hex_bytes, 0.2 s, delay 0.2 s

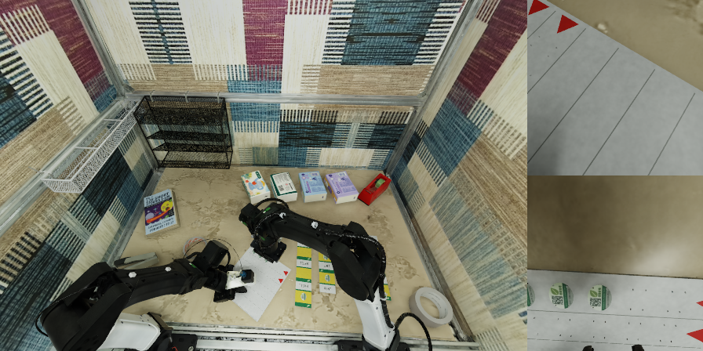R 10 780 359, -1 100 1, 84 1 -55, 23. L -75 818 263, 66 75 -2, -3 1 -100, 0. Camera 834, -1 72 69, 100 1 0

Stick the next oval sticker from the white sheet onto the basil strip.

8008028527F17FF801C01800800800800800800FFF
